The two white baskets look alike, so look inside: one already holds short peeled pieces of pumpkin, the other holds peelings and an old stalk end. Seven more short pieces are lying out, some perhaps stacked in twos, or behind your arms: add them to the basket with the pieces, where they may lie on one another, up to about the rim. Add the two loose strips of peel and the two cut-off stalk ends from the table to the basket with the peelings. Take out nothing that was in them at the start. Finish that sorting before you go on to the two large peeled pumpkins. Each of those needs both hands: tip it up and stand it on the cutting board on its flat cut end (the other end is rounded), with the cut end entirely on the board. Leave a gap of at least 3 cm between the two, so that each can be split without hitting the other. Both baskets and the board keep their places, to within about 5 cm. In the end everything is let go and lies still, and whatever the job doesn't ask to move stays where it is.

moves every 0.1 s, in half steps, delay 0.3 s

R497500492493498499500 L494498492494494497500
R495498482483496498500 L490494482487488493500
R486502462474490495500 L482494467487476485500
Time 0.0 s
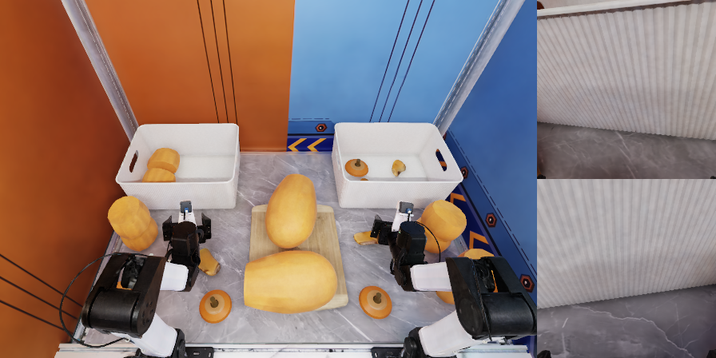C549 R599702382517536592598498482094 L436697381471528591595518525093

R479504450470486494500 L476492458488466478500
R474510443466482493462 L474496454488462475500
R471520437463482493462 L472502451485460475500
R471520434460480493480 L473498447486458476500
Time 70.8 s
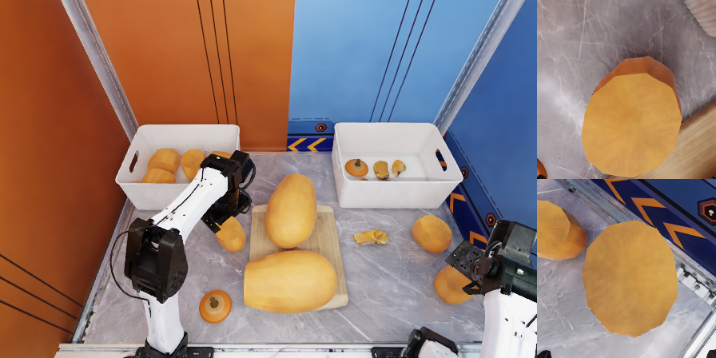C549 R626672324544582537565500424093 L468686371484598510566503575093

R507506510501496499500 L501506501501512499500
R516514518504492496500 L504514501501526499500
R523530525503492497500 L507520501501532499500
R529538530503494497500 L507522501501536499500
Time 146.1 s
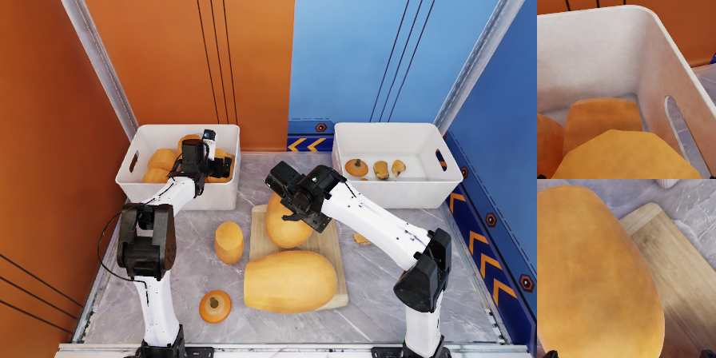C549 R528672368516587547577519439085 L457681431520548586597501477093

R569520488489530506500
R572524493490534507500
R572530493489534506500
R563528491489530506500
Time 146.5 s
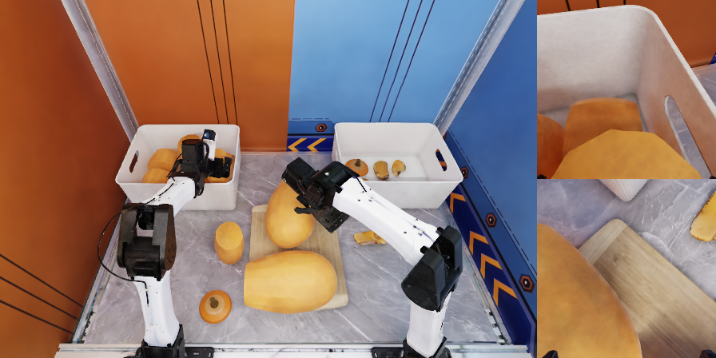C549 R540676370523589540565517426085 L457681431520548586597501477093

R566532494489534506500
R565540492489534506500
R558540491489532506500
R562548492487532505500
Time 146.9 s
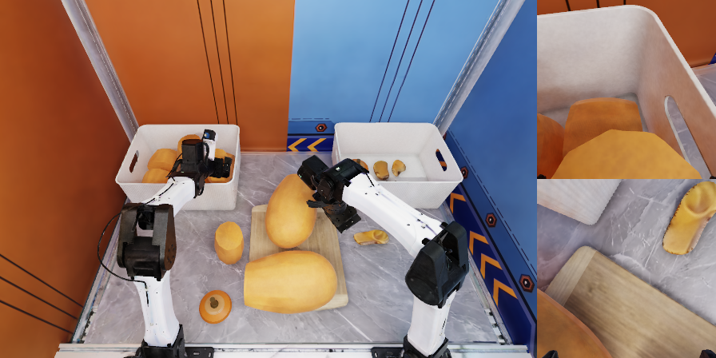C549 R550681372528591532551514415085 L457681431520548586597501477093

R561552494487534505500
R558556491484530502500
R556560490482530502500
R551560487482526502500
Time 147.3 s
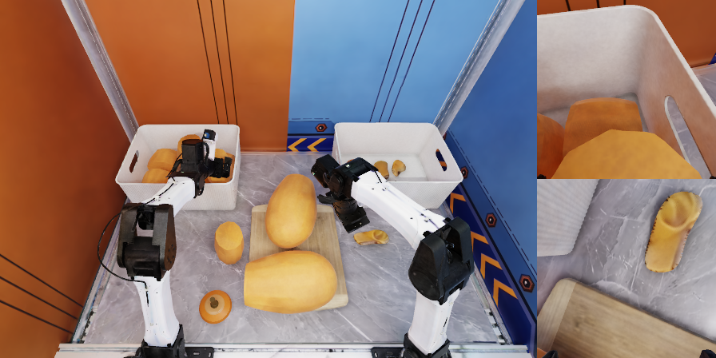C549 R560686374531592524536512408085 L457681431520548586597501477093

R545558484483524501500
R539550482483520501500
R525538482486514500500
R522534479486512500500
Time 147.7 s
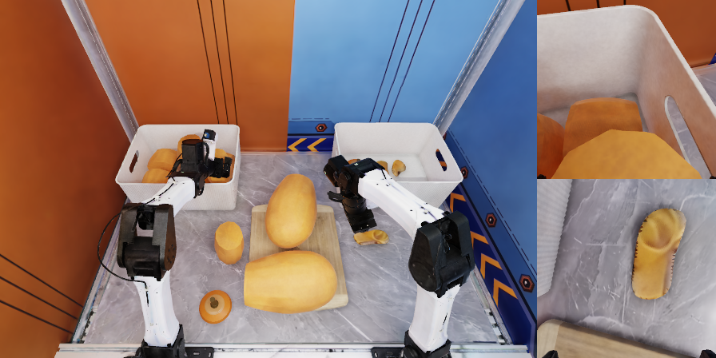C549 R569693375533593515522508403085 L457681431519548586597501477093

R522530477486512500500
R522532477486512500500
R522532477486512500500
R520530475486510500500
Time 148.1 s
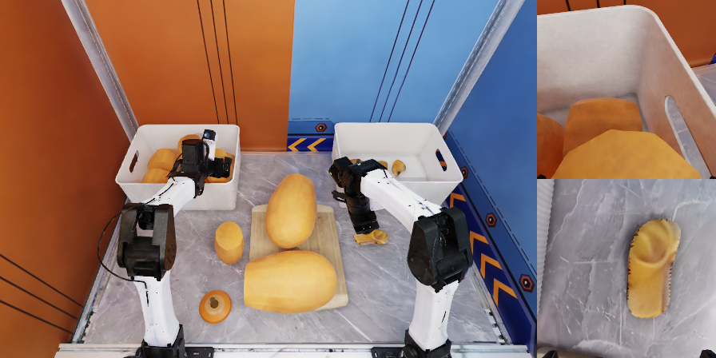C549 R573697376534593511515506401085 L457681431519548586597501477093

R520528475486510500500
R520528475486510500500
R516526474486508500500
R512522473487506499500
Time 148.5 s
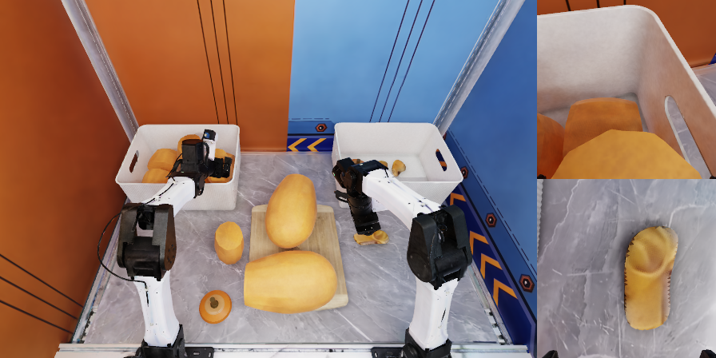C549 R575700377534594508511505401085 L457681431519548586597501477093

R508518471489504500500
R506516473489504500500
R506514473489504500500
R506512476489504500500
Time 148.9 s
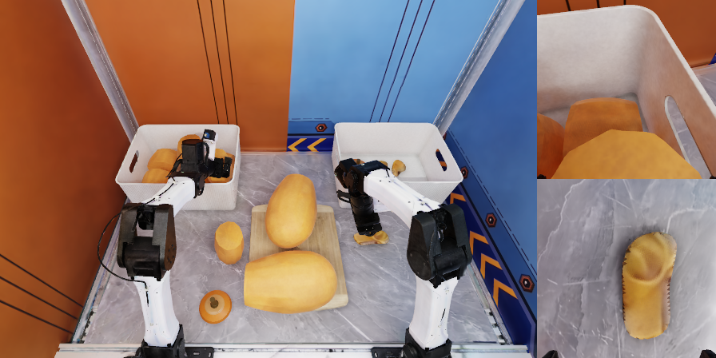C549 R577701377535594506509504400085 L457681431519548586597501477093

R505510477489502500500
R506508481492502500500
R505506486493502499500
R504502490
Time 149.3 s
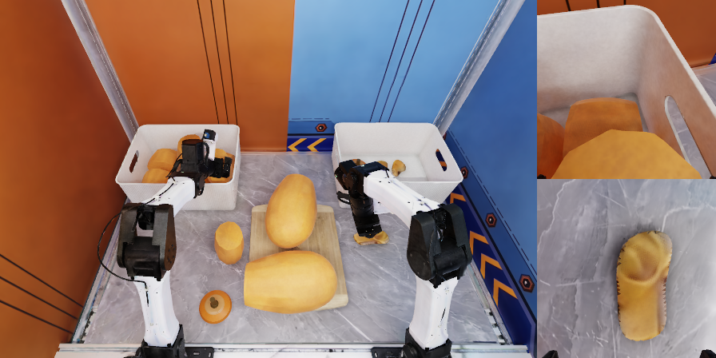C549 R577702376534594505508502400085 L457681431519548586597501477093

R501498496
hold
hold
hold
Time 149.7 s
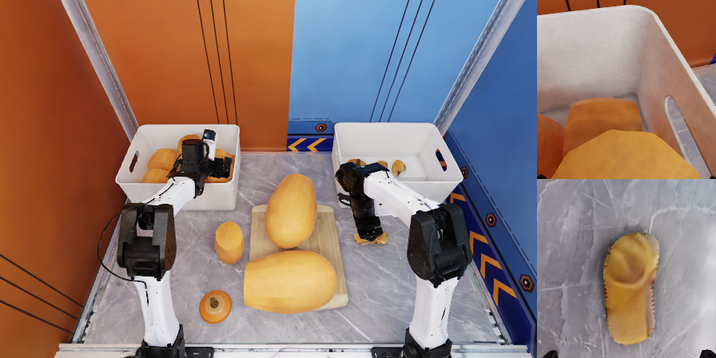C549 R578703373534594501507499400085 L457681431519548586597501477093

hold
R502512510503504500500 L497472489499500499500
R505524518504508501500 L495444476497498500500
R503522517506508503500 L496446477
R509532517506506503500 L497432465493496499500
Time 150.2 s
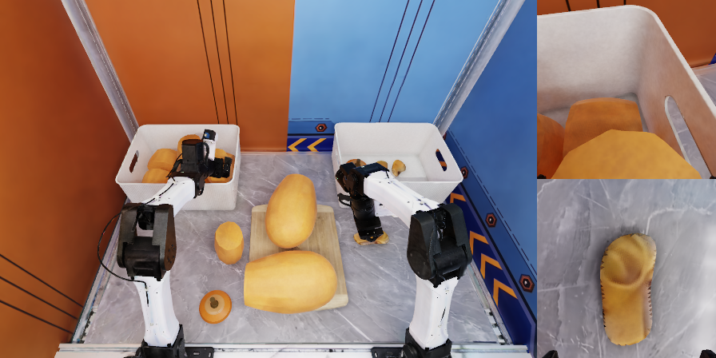C549 R578704373535594500506498400085 L457681431519548586597501477093

R512540511506502503500 L497432456487492499500
R514548508 L497438451483490498500
R514550508 L502452433479484496500
R512546511 L510472416473478497500
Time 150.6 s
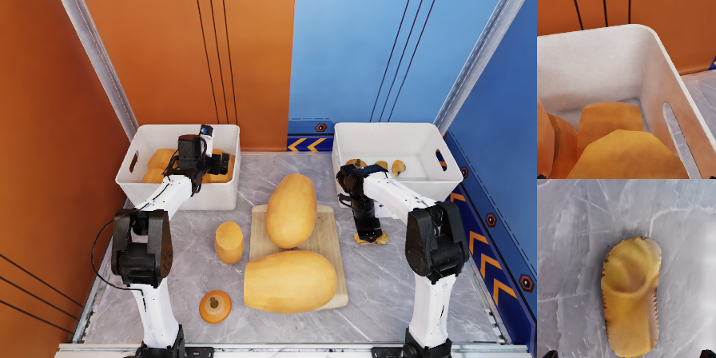C549 R579707374535594499503498400085 L455673427516548586598502480093

R510542512504496501500 L513496410469476495500
R507536512 L514516403464474494500
R507532512 L508536398462472494500
R507526510 L507546396460472496500
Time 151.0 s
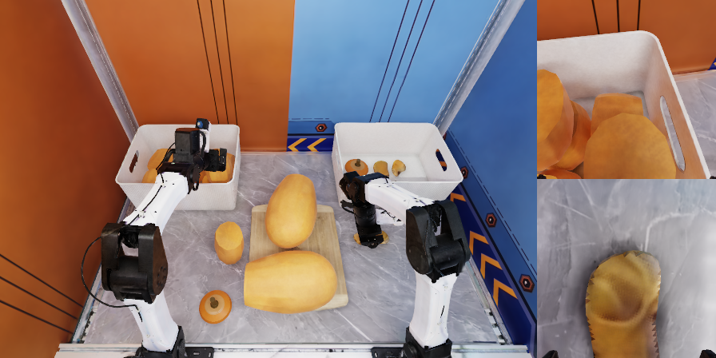C549 R582714373535594498501497400085 L455662419509552585599503488093

R505520510 L509548394462472494500
R505516510 L509546394464472494500
R503514508 L508544395464472494500
R503510506503498500460 L508550395464472494500
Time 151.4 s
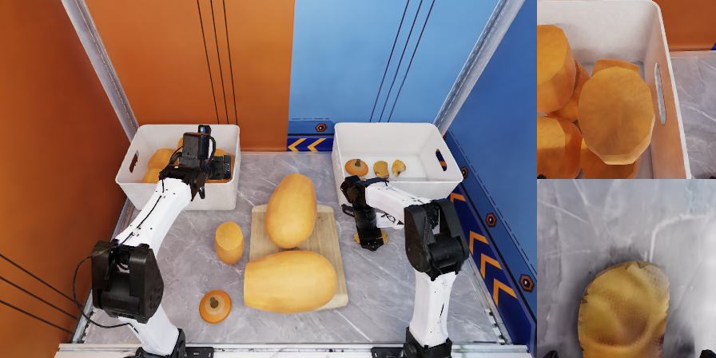C549 R583719373535594498501497400085 L458662407501560580600501497093

R503510506503498500460 L508556398464472494500
R503508503500498500460 L507564396464472494500
R501506501500496500460 L508566398464472494500
R501504501500496500460 L507566399466472493500
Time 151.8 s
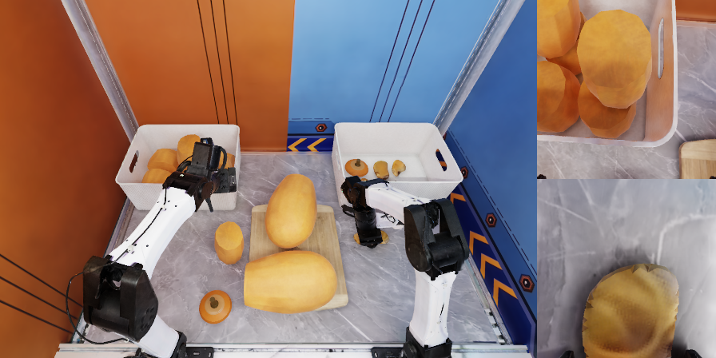C549 R584720374534594499501499400057 L461665392494570571600499510093

R501502501500498500460 L507564399467472494500
R501502501500498500460 L505564404467474497500
L504560411469478498500
L502556422470480500500
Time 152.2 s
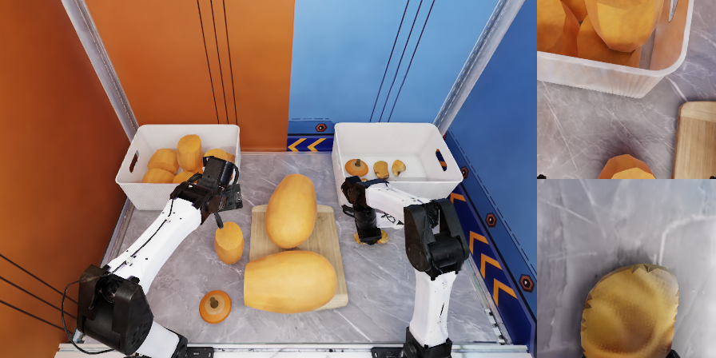C549 R584720374534594499502499400044 L465673379489578561598498520093

L499550431475482501500
L496536449479486502500
L494530453482488502500
L492526456483490503500
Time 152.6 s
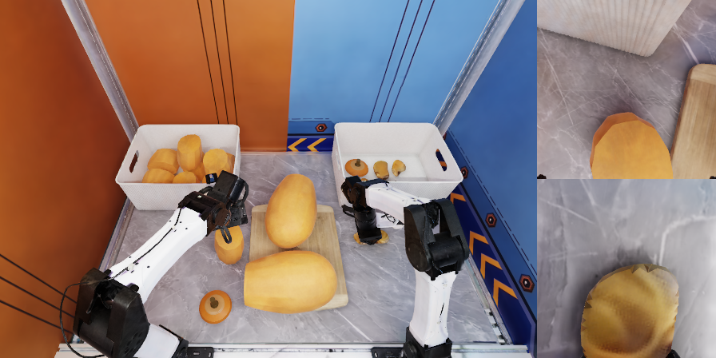C549 R584720374534594500502499400044 L467680369487584552596498527093

L493528455482490505500
L493528455482492505500
L492526459482492505500
L490526461482492505500
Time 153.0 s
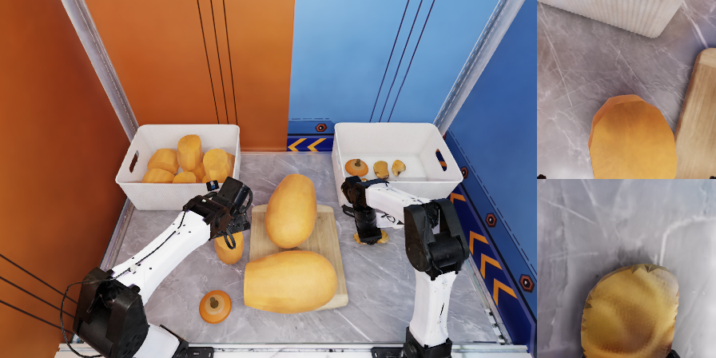C549 R584720374535594500502499400044 L468683365486587548595498531093

L492524459482492505500
L492524459483494506500
L490522464485494505500
L488518469486496506500
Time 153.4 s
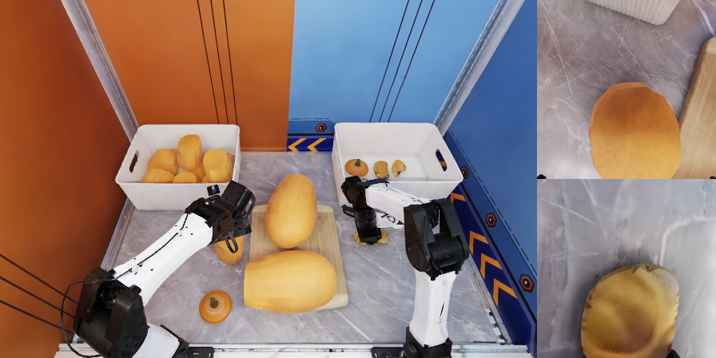C549 R584720374535594500502499400044 L469685362485588546594499533093

L486514474487496505500
L488512475487496505500
L488512475487496505500
L488512475487496505500
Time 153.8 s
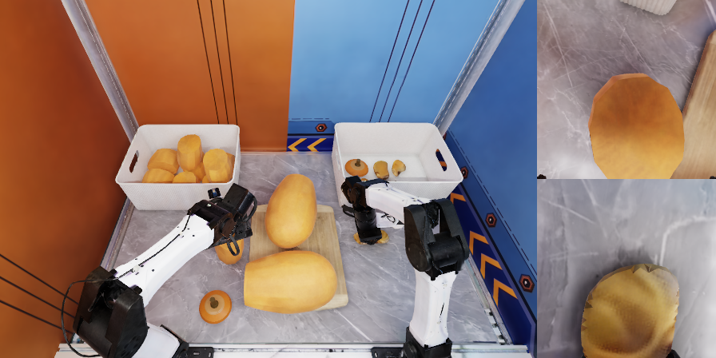C549 R584720374535594500502499400044 L469686361485588544594499534093

L489512479487496505500
L491508483490498505500
L495506490494500503500
L498504496
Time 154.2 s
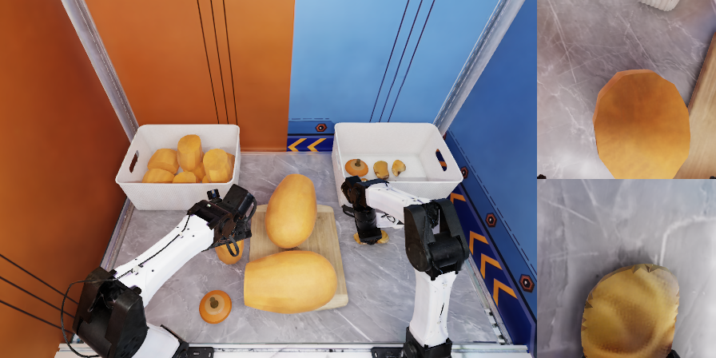C549 R584720374535594500502499400044 L468687359484589542594501535093

hold
hold
hold
hold
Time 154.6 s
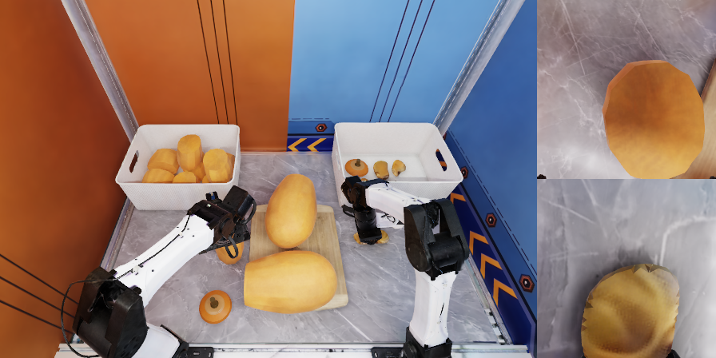C549 R584720374535594500502499400043 L467687357482590539593503535093

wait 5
R503472497 L506504503
R504442496504500501490 L510508504
R505426494 L510508504
R507398496507498501490 L510510504
R503376503511494500490 L507510504
R503366503511492500490 L509510505
R504394498510492498490 L504508504
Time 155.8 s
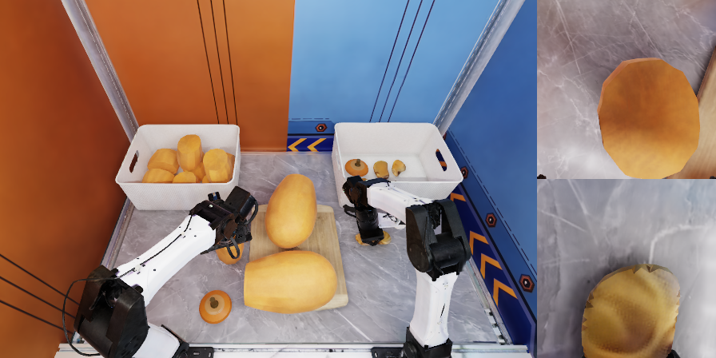C549 R585718373535594497502496400043 L469688358482590539594503534093

R516398498508488497490 L503510506
R524398501508484494490 L503508506
R530382512514480491490 L503510506
R524396512515484492490 L503508503
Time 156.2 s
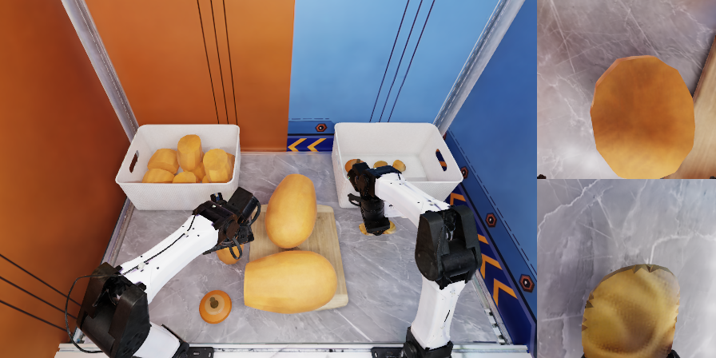C549 R585704374534594502505500400043 L470689358483590539594503534093

R526394513517482491490 L503510503
R532394516515478490490 L503510503
R539384526517476488490 L503512506
R530402520517482491490 L502508504
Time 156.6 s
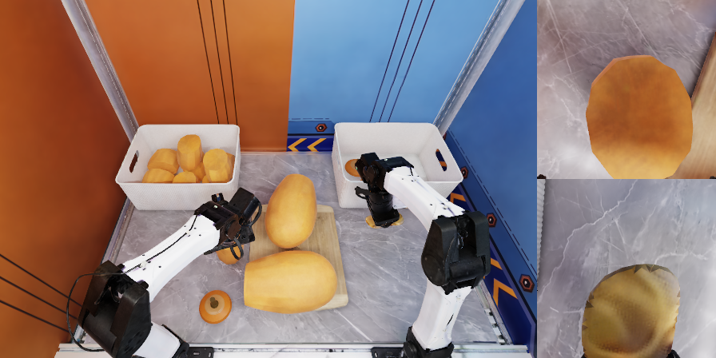C549 R588694375534594507513503401043 L471690358483590539594503534093

R533400523518478490490 L500508506500496500500
R535402527517476488490 L500508506
R539392537519472488490 L499510507501494501500
R544390550521470487490 L499512507
